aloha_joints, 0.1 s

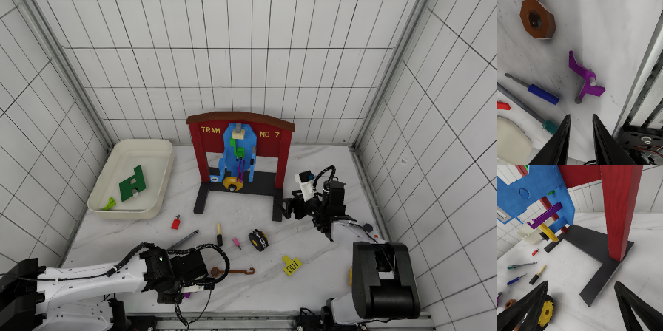R joints -1 85 37 14 -44 -2, 370 -196 126, 61 68 -40, 59 -73 -35, 92. L joints -65 73 41 -57 -12 25, 111 153 44, 19 8 -98, -98 2 -19, 30. Camera -120 -62 880, 64 0 -76, 0 -100 0
[-1.135, 1.279, 0.709, -0.991, -0.213, 0.444, 0.33, -0.018, 1.481, 0.649, 0.251, -0.769, -0.037, 1.00]

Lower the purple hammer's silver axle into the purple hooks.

[-1.129, 1.310, 0.675, -0.903, -0.227, 0.460, 0.32, -0.018, 1.481, 0.649, 0.251, -0.769, -0.037, 1.00]
